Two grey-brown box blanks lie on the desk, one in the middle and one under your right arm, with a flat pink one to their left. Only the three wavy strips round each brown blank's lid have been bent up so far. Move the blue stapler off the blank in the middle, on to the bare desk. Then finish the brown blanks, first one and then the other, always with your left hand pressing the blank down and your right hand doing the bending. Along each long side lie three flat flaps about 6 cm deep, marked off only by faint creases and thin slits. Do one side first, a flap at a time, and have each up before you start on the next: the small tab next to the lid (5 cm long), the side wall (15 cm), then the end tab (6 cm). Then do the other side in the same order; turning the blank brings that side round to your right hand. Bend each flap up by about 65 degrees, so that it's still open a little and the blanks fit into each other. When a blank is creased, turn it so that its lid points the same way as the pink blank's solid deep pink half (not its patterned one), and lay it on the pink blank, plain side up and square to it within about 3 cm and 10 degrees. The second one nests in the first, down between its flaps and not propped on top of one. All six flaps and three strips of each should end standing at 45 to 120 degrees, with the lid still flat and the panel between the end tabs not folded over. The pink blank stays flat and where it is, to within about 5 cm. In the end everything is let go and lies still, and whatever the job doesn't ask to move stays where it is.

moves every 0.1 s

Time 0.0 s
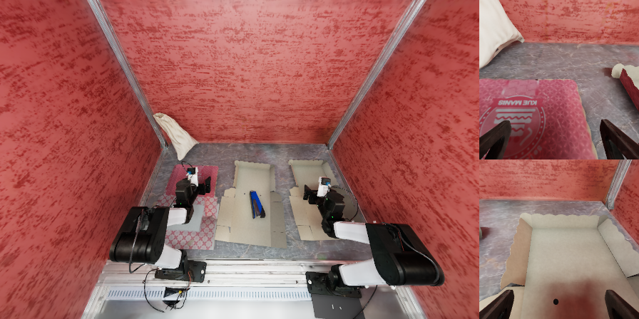C551 R602680353511538592599495491088 L453678365516532593599491486088

L505500497499499500494
L510500494498499500494
L522499486495497500500
L530496480494495501500
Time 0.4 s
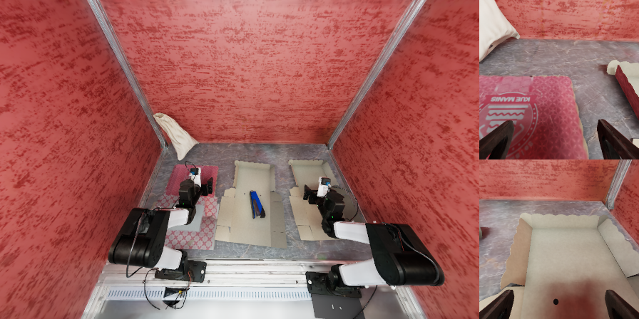C551 R602680353511538592599495491088 L459678363517535592598491485083

L524497481494494501500
L520503480492492501500
L518508479489489502500
L525506477489489502500
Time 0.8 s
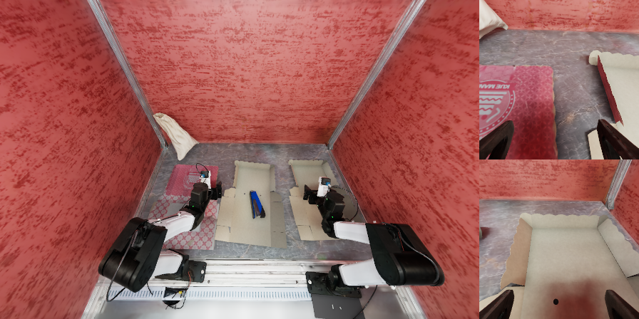C551 R602680353511538592599495491088 L471678356515542589599492487083

L517499484493491501500
L513498486494489501500
L515500484493488501500
L527498480492489501500
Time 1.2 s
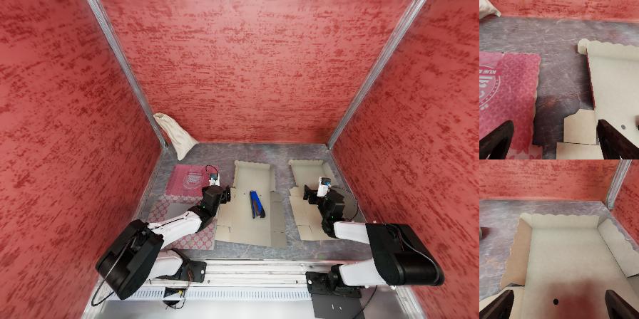C551 R602680353511538592599495491088 L481678350511549587599492492083

L518497485494491501500
L514502485493489502500
L514508482491488504500
L525507478490489504500
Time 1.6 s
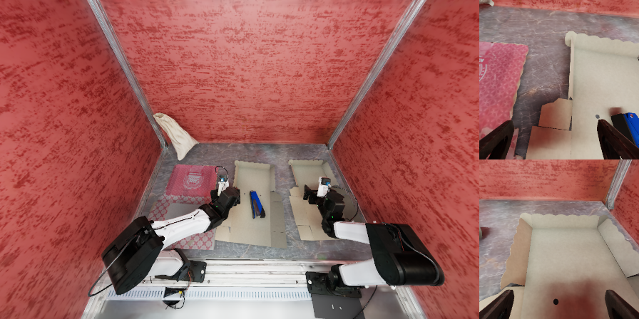C551 R602680353511538592599495491088 L491677345507554584600492497083

L517505483492491503500
L513505484492489504500
L513508482492489505500
L524507479491489505500
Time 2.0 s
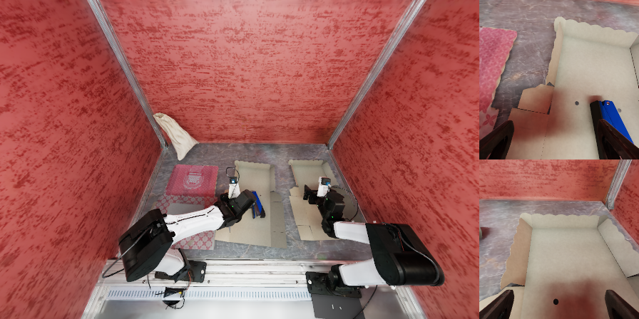C551 R602680353511538592599495491088 L502677340503561579600493502083

L516506482493491504500
L512507484493490505500
L513509482492490505500
L522509481492491506500
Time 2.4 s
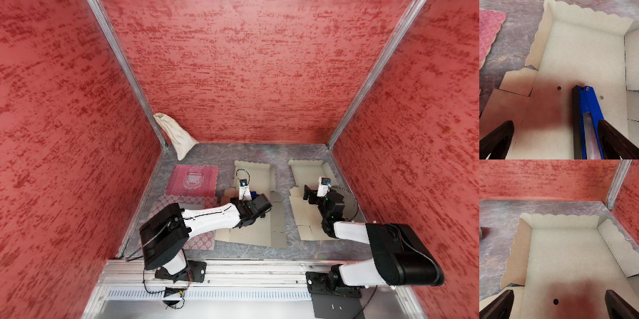C551 R602680353511538592599495491088 L512678335498567574599493508083

L516508483494493505500
L509510486494492506500
L505510489494492506500
L509510491495493506500
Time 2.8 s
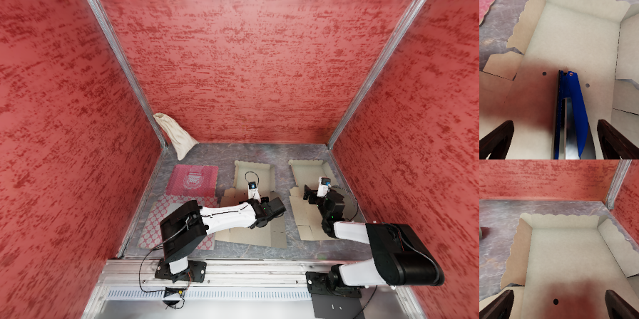C551 R602680353511538592599495491088 L520680332494571570599495514083

L508510490495495506500
L504509489495496506500
L499507492496497505500
L498506493496497505500
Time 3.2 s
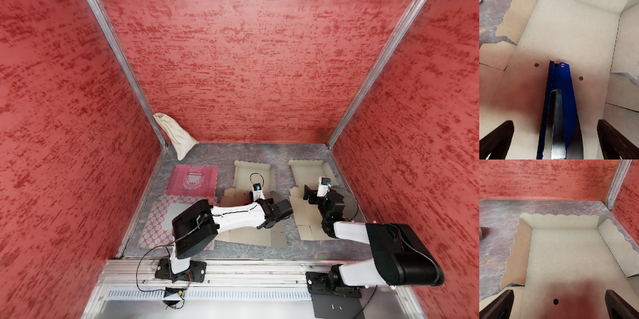C551 R602680353511538592599495491088 L524682330491573568598496517083

L499507494497498505500
L501508495497498505500
L501509494497499505500
L501508494496498505500
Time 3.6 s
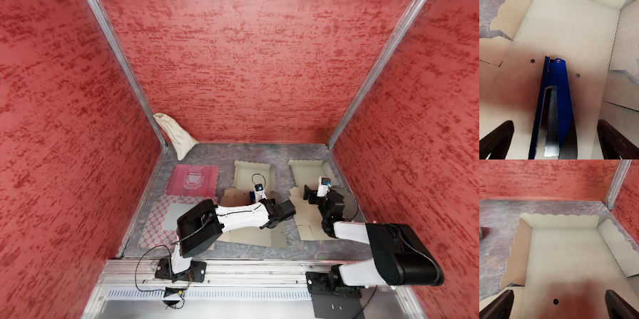C551 R602680353511538592599495491088 L527683330490574566598496519083

L500507495497499505500
L498505496497499505500
L494505496498499505500
L494504496498499505500
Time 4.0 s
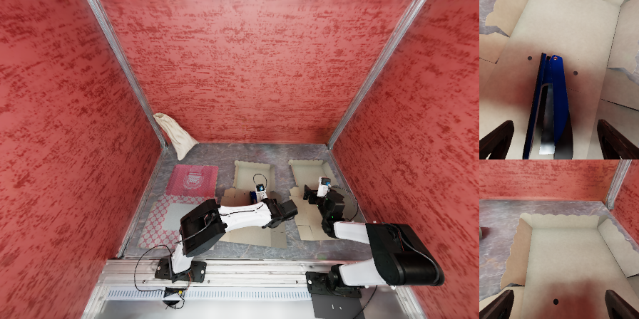C551 R602680353511538592599495491088 L528684329490575565598496519083

L494504496498500505500
L494504496499500505500
L495504497499500504500
L496502498
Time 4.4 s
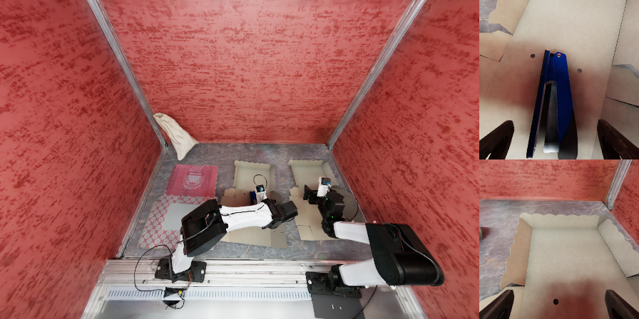C551 R602680353511538592599495491088 L527685328488576564598500519083

L497501500
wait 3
L500502503
L500504505
L499511510501502500500
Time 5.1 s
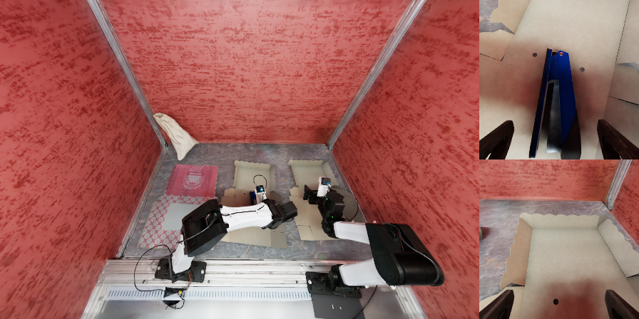C551 R602680353511538592599495491088 L526686328487576564598501519083

L499516513
L498516512
L497516513
L498515511500503500500
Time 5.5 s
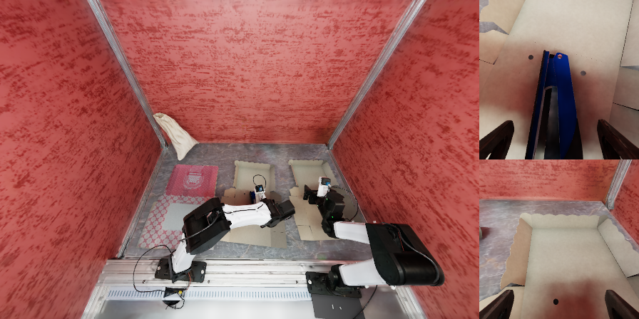C551 R602680353511538592599495491088 L526689331487575564598501519083

L498514511
L498513510
L500512508
L499513507
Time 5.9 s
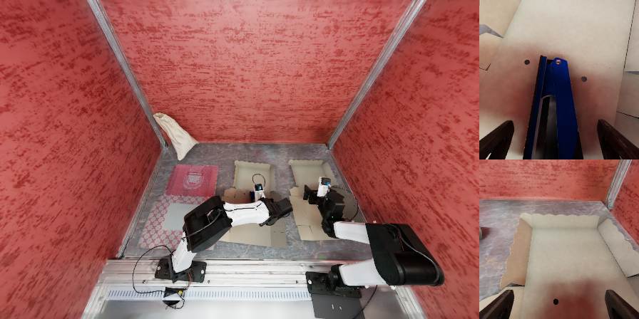C551 R602680353511538592599495491088 L526692334488575565598501517083

L498513506
L497513506
L498510505499501500460
L498508503499501500460
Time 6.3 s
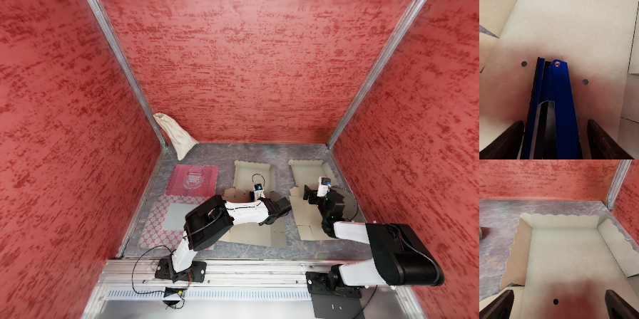C551 R602680353511538592599495491088 L525694335488575565599501517054

L499507502499501500460
L499507502499501499460
L499507502499501499460
L499507502499501499460
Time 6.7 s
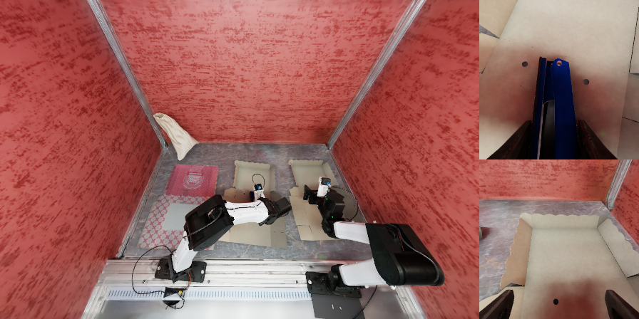C551 R602680353511538592599495491088 L525694335488575565599502517044

L499507502
L500506502
L499506502
L499506502
L500506502
L500506502
L498501504
L496496506
L489485515
L482473524
L475467533499501499490
L472462536
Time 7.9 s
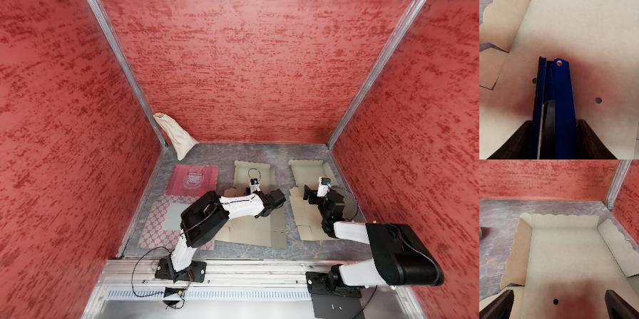C551 R602680353511538592599495491088 L519692342486577562598504518044

L475459534503504498490
L487465521503505497490
L487469523504506497490
L485471528504506497490
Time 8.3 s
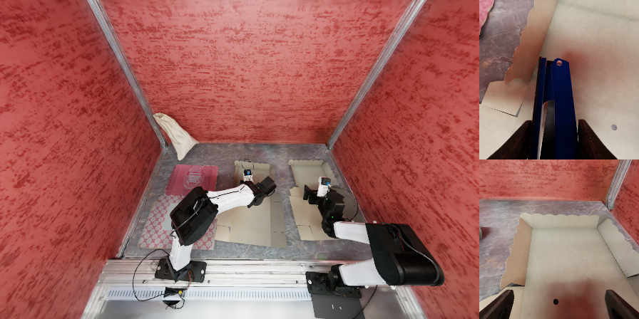C551 R602680353511538592599495491088 L512687350486578561599505516044

L481471535504506496490
L485470531506504496490
L487469532507504495490
L488470533507505495490
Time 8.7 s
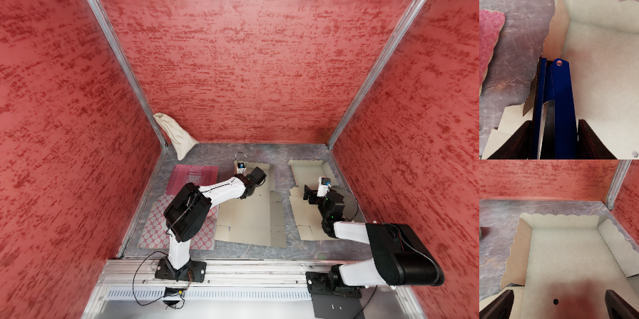C551 R602680353511538592599495491088 L504685358485579559599507515044

L485470538507506494490
L487469534507504494490
L486468536508504495490
L488467538509506494490
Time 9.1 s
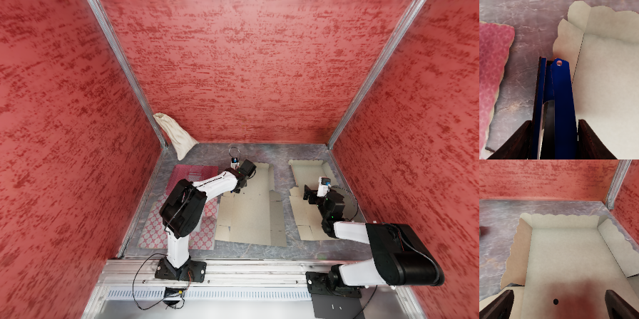C551 R602680353511538592599495491088 L496686366487581557599507513044

L487465544509506494490
L493465539510505493490
L492466542511505494490
L491473542510506495490
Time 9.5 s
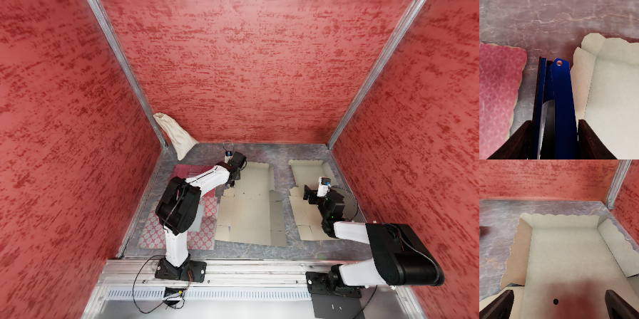C551 R602680353511538592599495491088 L489683374489581558599505511044

L488475546509506495490
L491477541509505495490
L489479542509505496490
L489480543509506496490
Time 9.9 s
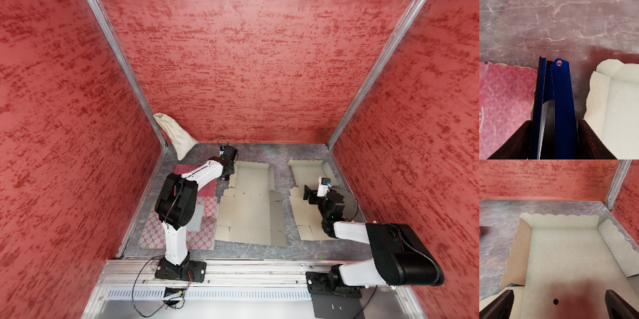C551 R602680353511538592599495491088 L481683383491581558600504509044

L487479549509506496490
L491478542510505496490
L488477542510505496490
L488478543509506497490
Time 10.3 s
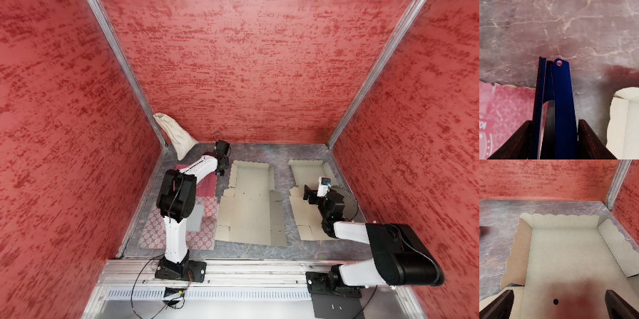C551 R602680353511538592599495491088 L475684392493581558600503507044

L486479550510506497490
L489480541509505497490
L485482538508505497490
L485483540508505497490
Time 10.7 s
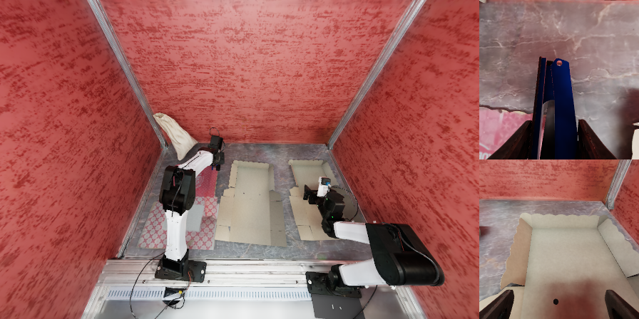C551 R602680353511538592599495491088 L468685402496581558600502504044

L483482546509506497490
L486482538509505498490
L485485537508504498490
L485486538508505498490
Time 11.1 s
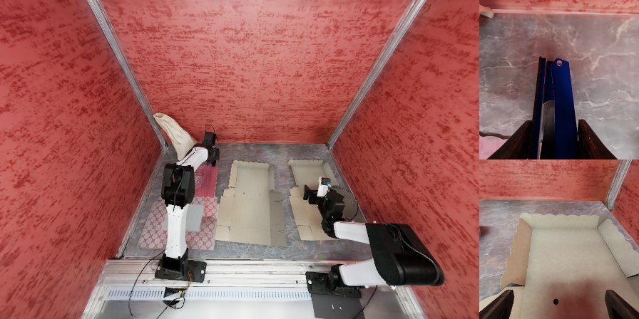C551 R602680353511538592599495491088 L461687411497581559600502503044

L483487545508505498490
L487486536508504498490
L486490533508503499490
L488492529507504499490
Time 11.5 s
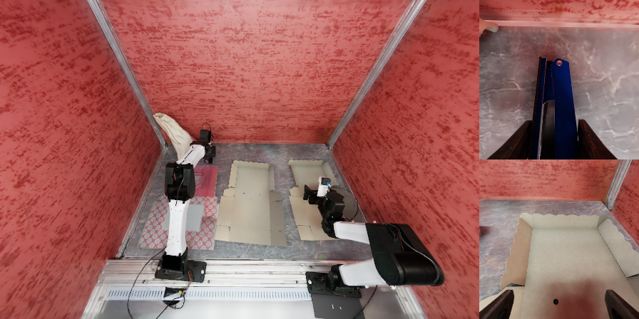C551 R602680353511538592599495491088 L455691420498581558600501502044

L491492532508504499490
L491490530509503498490
L493492523508503498490
L495494518507502499490
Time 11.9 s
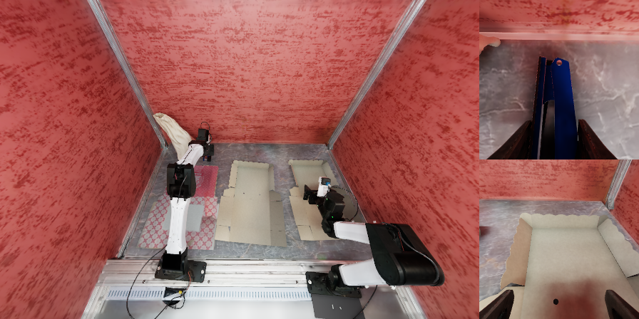C551 R602680353511538592599495491088 L452693425499580560600501501044

L496497516506502499490
L497499516506502499490
L497501515505502499490
L497501513504502499490
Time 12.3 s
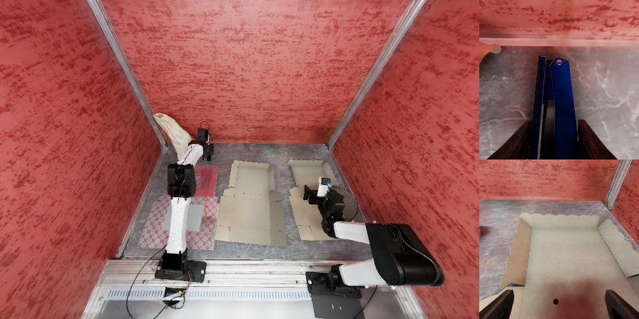C551 R602680353511538592599495491088 L451694428499578562600501500044

L498504510504502499490
L498506508503502499490
L499505506503501499490
L499506506503501498490
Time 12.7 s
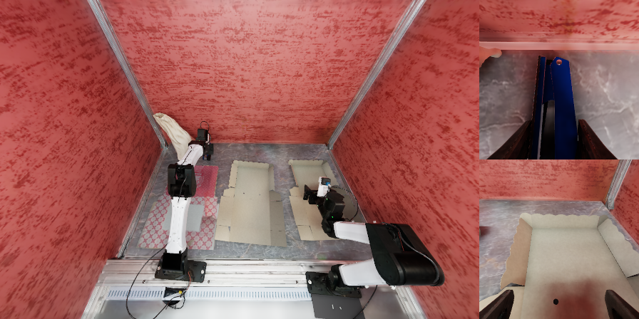C551 R602680353511538592599495491088 L451694429499578563600501500044

L499506505
L499506504
L499505504
L499505504
L499505504
L499506504
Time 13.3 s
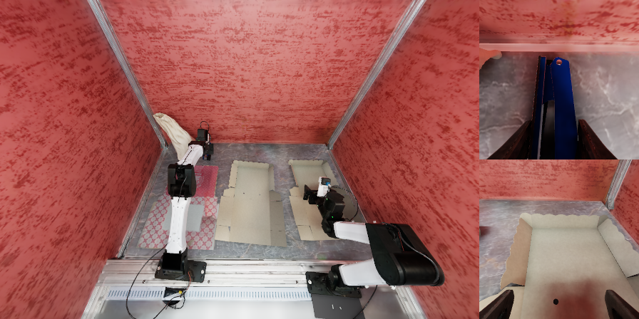C551 R602680353511538592599495491088 L451694429499577564600501500044

L499506503
L500506501
L500506500
L500506499
